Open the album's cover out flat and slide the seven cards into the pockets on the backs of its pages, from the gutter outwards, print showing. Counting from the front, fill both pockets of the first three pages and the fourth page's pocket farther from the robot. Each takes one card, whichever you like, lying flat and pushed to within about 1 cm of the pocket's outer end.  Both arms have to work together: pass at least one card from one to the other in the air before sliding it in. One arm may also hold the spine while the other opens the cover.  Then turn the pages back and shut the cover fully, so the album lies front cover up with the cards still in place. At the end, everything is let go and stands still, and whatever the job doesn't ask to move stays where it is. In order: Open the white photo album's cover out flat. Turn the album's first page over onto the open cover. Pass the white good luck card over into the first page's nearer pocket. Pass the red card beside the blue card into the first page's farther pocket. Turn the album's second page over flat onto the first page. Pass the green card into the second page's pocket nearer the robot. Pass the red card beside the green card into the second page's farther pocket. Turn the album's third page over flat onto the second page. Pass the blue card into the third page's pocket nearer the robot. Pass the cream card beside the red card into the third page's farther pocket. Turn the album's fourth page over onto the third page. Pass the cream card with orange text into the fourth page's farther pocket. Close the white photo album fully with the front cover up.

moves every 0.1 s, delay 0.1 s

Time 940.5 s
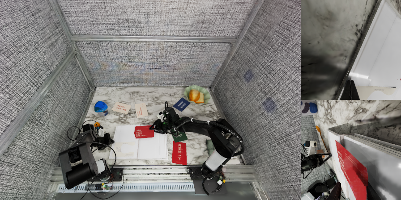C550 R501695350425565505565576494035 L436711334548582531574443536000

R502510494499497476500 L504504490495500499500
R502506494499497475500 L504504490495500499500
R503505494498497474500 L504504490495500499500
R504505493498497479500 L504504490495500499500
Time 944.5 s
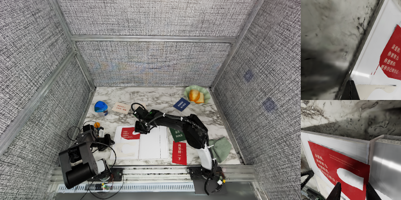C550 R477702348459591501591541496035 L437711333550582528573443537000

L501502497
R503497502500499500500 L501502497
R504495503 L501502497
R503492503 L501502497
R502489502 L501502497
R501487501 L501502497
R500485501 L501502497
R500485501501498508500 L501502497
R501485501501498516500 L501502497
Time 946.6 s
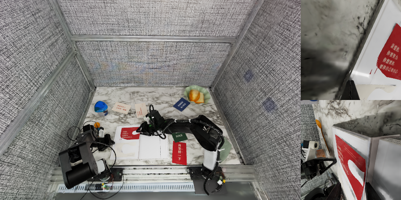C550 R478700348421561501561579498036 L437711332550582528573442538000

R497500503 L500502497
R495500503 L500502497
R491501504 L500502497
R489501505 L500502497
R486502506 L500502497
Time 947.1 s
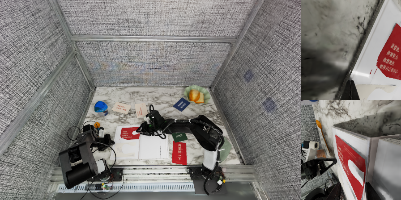C550 R478700348421561501561579497036 L437711332550582528573442538000

R482502506 L500502497
R479503506502499502500 L501502497
R477503504503499502500 L501502497
R476504503503499502500 L502502497
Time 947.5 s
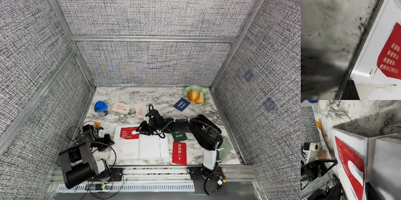C550 R477700349421561501561579495036 L436711332549582528573443538000

R475504501504499503500 L503503497
R477504500504498503500 L504503497
R500500500500500500500 L504503497
R500500500 L504503497
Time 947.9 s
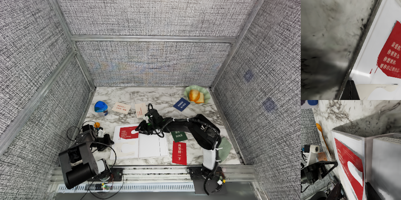C550 R476700350421562501562579494036 L436711332549583528573444539000

L504503497
L504503497
R497500500503495501500 L503503496498501500500
R496498501505491503500 L501503496
R493498500505491503500 L501503496
R491497500504493502500 L502503496
R490497501503495502500 L502502496
R488496501502496502500 L502502496
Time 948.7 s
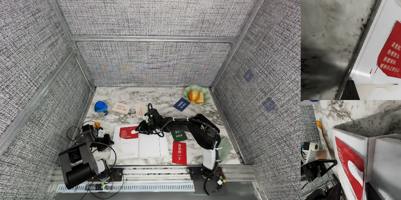C550 R476700350421561499561579498036 L436711332549583528573444539000

R487496501502496502500 L502502496
R486495501503496503500 L502503496
R486494501503496503500 L502503496
R486494501504496504500 L502503496
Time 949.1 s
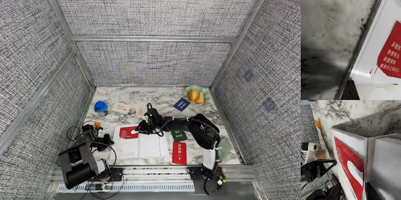C550 R476700350422563499563578497036 L436711332549583528573444539000

R485493501504496504500 L502502496
R485493501504496504500 L502502496
R485492501504496504500 L502502496
R485492501504496504500 L502503496
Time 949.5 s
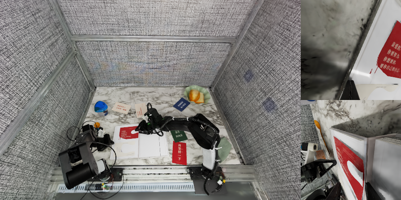C550 R476700350422563498563577497036 L436711332549583528573444539000

R485491501504496505500 L502503496
R485491501505496505500 L502502496
R485491501505496505500 L502502496
R485491501505496505500 L502502496
R485491501505496505500 L502503496
R485491501505496505500 L502503496
R485491501505496505500 L502503496
R485491501505496505500 L502502496
R485491501505496505500 L502502496
R485491501505496505500 L502502496
R485491501505496505500 L502503496
R485491501505496505500 L502503496
R485491501505496505500 L502503496
R485491501505496505500 L502502496
R485491501505496505500 L502502496
R491493501505496505500 L502502496
R495494501505496505500 L502503496
R499496501505496505500 L502503496
R499496501504496505500 L502503496
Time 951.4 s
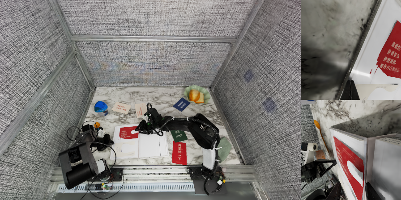C550 R476700350422563498563578497036 L436711332549583528573444539000

R501496501504497504500 L502502496
R504496501504497502500 L502502496
R504496501503498502500 L502502496
R503493502503498498500 L502503496
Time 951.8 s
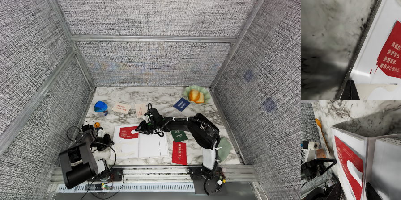C550 R476700350421561498561579499036 L436711332549583528573444539000

R502491501502498494500 L502503496
R501493501502499489500 L502503496
R499494502502499485500 L501503497
R499497501503499488500 L501503497
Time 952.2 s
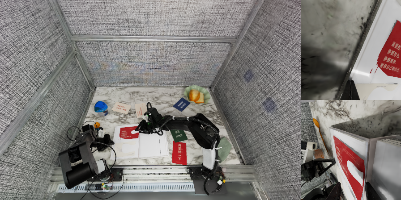C550 R476699350424565498565576500036 L436711332549583528573444539000

R501501500502499491500 L501503497
R506509499500499493500 L500502497
R505508500500499495500 L500502497
R502504501501499497500 L500502497
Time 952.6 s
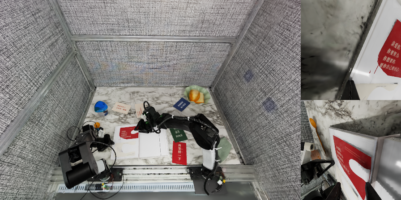C550 R476698350429570498570571501036 L436711332550582527573443539000

R501503502 L500503497
R500502502 L500502497
R499500502 L500502497
R499499502 L500503497
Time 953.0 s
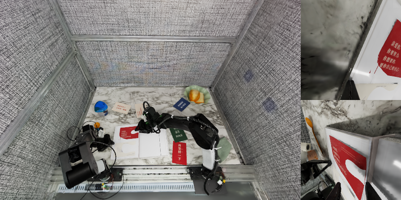C550 R476699350431572498572569502036 L436711332550582527573443539000

L500503497
L500502497
L500502497
L500503497
L500502497
L500502497
R498500500 L500502497
R497500500 L500502497
R495500500 L500502497
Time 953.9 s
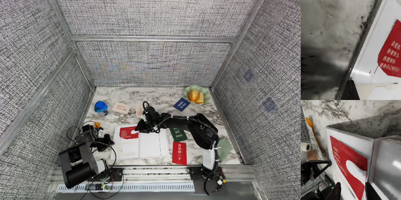C550 R476699350431572498572569503036 L436711332550582527573443539000

R494500500 L500502497
R493500499 L500502497
R492500498 L500502497
R492501497 L500503497
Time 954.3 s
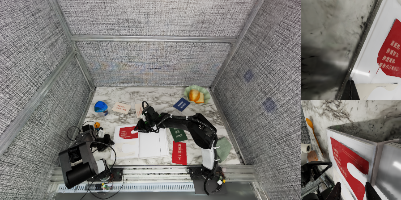C550 R475699351431572498572569503036 L436711332550582527573443539000

R492501498 L500502497
R493501498 L500502497
R492501498 L500502497
R492501497 L500502497
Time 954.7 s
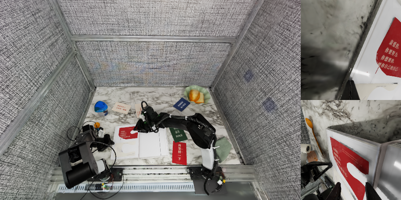C550 R474699351431573498573569503036 L436711332550582527573443539000

R492501497 L500503497
R492501497 L500503497
R492501497 L500502497
R492501497 L500502497
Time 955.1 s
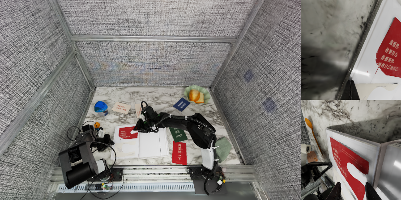C550 R474699351431573498573569502036 L436711332550582527573443539000

R493501497 L500503497
R493501498 L500502497
R493501498 L500502497
R493501498 L500502497
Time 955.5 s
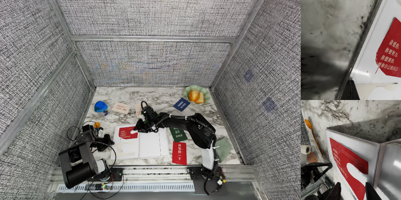C550 R474699351432573498573568501036 L436711332550582527573443539000

R493501498 L500503497
R493501498 L500503497
R493501498 L500502497
R493501498 L500502497
R492502497500499505500 L500502497
R491503497500499508500 L500503497
R490503497500498511500 L500502497
R489504497500498513500 L500502497
R494503496499499511500 L500503497
R497503497498499509500 L500503497
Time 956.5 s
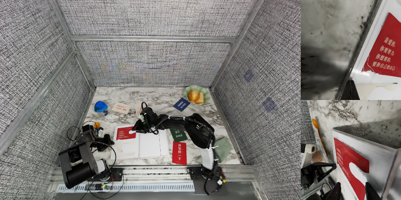C550 R471700351425567499566575503036 L436711332550582527573443539000

R495504497499499507500 L500502497
R492505496500499505500 L500502497
R491505497501499503500 L500503497
R491505497501499503500 L501502497
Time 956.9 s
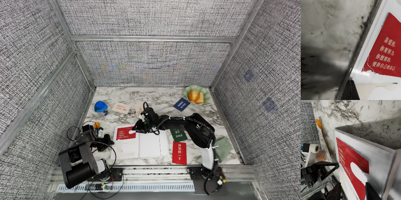C550 R471699351423563498563577501036 L436711332550582528573443539000

R491505496501499503500 L501503497
R491505496501499503500 L501503497
R494500496501499503500 L501503497
R497494496501499503500 L501503497
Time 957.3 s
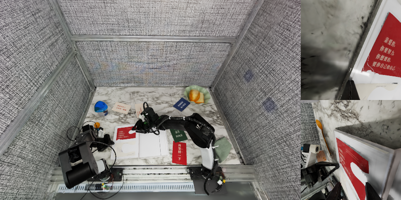C550 R471699351423563498563578500036 L436711332550582528573443539000

R496487496501498503500 L501503497
R494479496501498503500 L501502497
R494479496501498503500 L501502497
R494480496502498503500 L501503497
R496483496501499503500 L501503497
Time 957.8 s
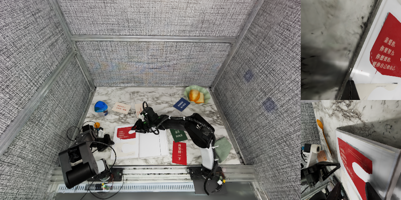C550 R469698351422563497563578501036 L436711332550582528573443539000

R501487499 L501502497
R503487502 L501503497
R503487502 L501503497
R503488502 L501503497
R502488501 L501502497
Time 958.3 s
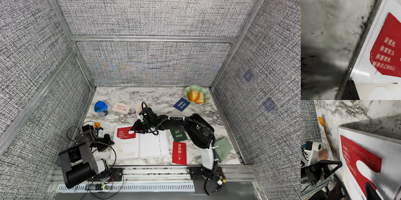C550 R468697349422563497562578501036 L436711332550582528573443539000

R502490500 L501503497
R502496499 L501503497
R502501499 L501503497
R502505499 L501502497
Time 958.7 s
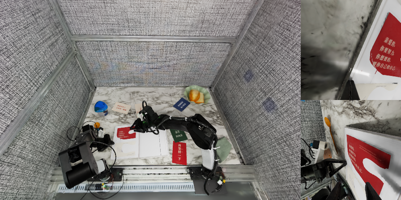C550 R468693349420561498561580502036 L436711332550582528573443539000

R502504499 L501503497
R502504499 L501503497
R501504500 L501502497
R501504500 L501502497
R501503500 L501503497
R501503500 L501503497
R501503500 L501503497
R501503500 L501502497
R512494498500500491493 L501502497
R523484495501500484493 L501503497
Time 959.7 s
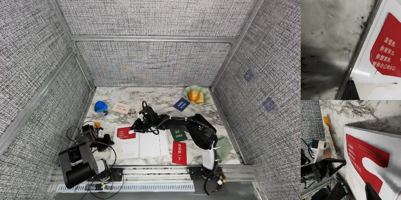C550 R469694349421562497562579502035 L436711332550582528573443539000

R535482494502500479491 L501503497
R542478494505499479495 L501503497
R540487495504499481500 L501502498
R544499493503499480494 L501503497
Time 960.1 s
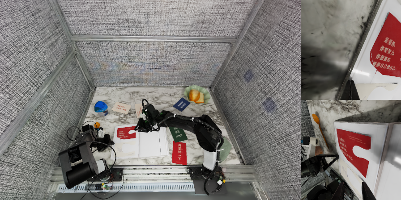C550 R477690347433574496574567501026 L436711332550582528573443539000

R546503492502499479494 L501503497
R544500492503499480500 L501502497
R546497492504499480494 L501502497
R548497492504499479494 L501503497
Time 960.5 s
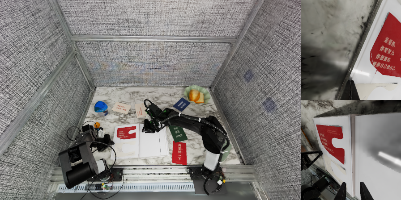C550 R489690344447585496585553501019 L436711332550582528573443539000

R546498493503499480500 L501503497
R549499492503499479495 L501503497
R551499491502499478495 L501503497
R548499491502498480500 L500503497
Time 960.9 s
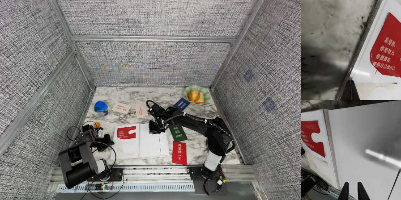C550 R503690341465594497594535502011 L436711332550582528573443539000

R551499490502498479500 L501503497
R554500490502498478500 L501503497
R551501489502498478500 L501503497
R553501489501499477489 L501503497
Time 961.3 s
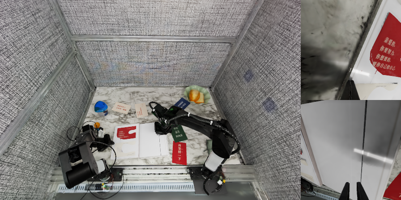C550 R514689339479598498598521503011 L436711332550582528573443539000

R553500489501499477489 L501503497
R552500490501499478500 L501503497
R539504492501498483500 L501503497
R526508495501498488500 L501503497
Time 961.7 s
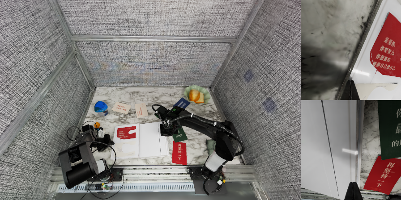C550 R527690336497600499600503502000 L436711332550582528573443539000

R516514498501498492500 L501503497
R511516500501498495500 L501503497
R508512502502498496500 L501503497
R504510503502498497500 L501503497
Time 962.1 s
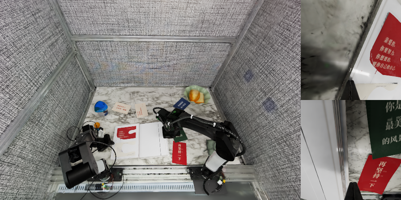C550 R530694335502600498600498503000 L436711332550582528573443539000

R503509504502498497500 L501502498
R503510503502498497500 L501503497
R504510502501498497500 L500503497
R502510501501498496500 L501503497
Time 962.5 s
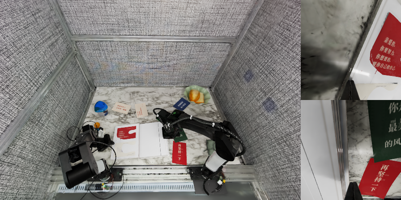C550 R530696335501600499600499503000 L436711332550582528573443539000

R501510501501498496500 L501503497
R500511501501498496500 L501503497
R503511501500499495500 L501503497
R504509500500499495500 L501503497
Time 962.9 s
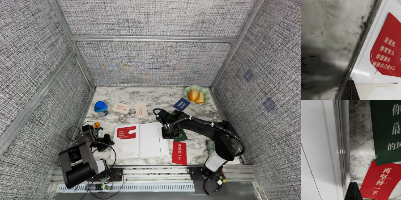C550 R529697336500600500600500503000 L436711332550582528573443539000

R504506500500499495500 L501503497
R505505499500499495500 L501503497
R505505499500499495500 L501503497
R505505499500499495500 L501503497
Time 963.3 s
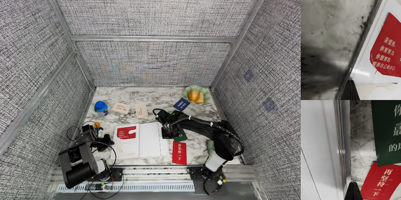C550 R529698336500600501600500503000 L436711332550582528573443539000

R504505499500499495500 L501503497
R503503498499499497500 L501503497
R503501498 L500502498
R502499498 L501503497
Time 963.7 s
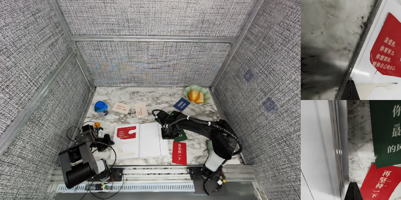C550 R530700336503600501600497504000 L436711332550582528573443539000

R501499499 L501503497
L501503497
L501503497
L501503497
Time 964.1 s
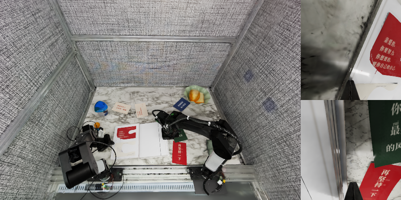C550 R530700336504600500600496504000 L436711332550582528573443539000

L500503497
R488501500 L501503496498500500500
R478504500 L501504495
R474504500 L501504495
R475503501 L501504495
R476502501501501504500 L501504495
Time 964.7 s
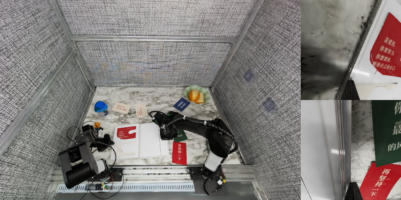C550 R529700336510600500599490505000 L436711332550582528572443539000

R476502501501501506500 L501504495
R476502501501501508500 L501504495
R476502501500501509500 L501504495
R476502501500500510500 L501504495
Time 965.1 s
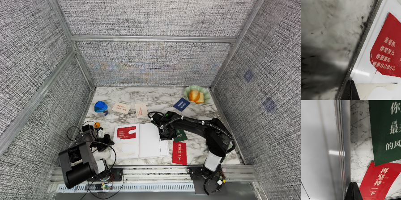C550 R529700336514599500599486504000 L436711332550582528572443539000

R476501501500500510500 L501504495
R476500501500500510500 L501504495
R476500501500500509500 L501504495
R476497501500500509500 L501504495
R476495501500500510500 L501504495
R474488501500500512500 L501504495
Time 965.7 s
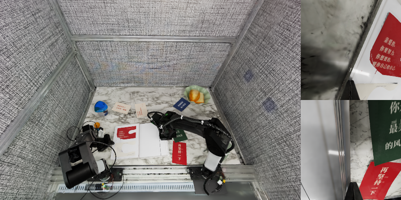C550 R529700335515599500599485503000 L436711332550582528572443539000

R472480502501499515500 L501504495
R470467502501499522500 L501504495
R476457503501500525500 L501504495
R475458503501500525500 L501504495
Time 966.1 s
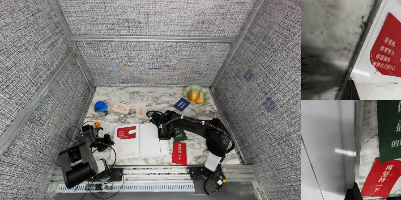C550 R525696335506600499600494503000 L436711332550582528572443539000

R470457503501499529500 L500492498
R468461503501499530500 L500481500500500500500
R463461503500498533500 L499463500
R458460503501498536500 L499447505
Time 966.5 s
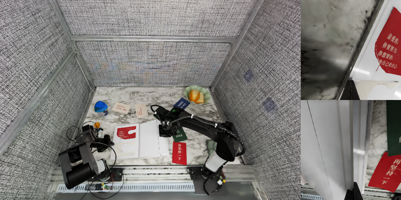C550 R520687334487599498599513502000 L436710329550584523572445542000

R457462504502498535500 L496440513507500501500
R461465503502499533500 L495442517509500502500
R466471502501500528500 L505449522510501498515
R470475502500501526500 L515452528512502495515
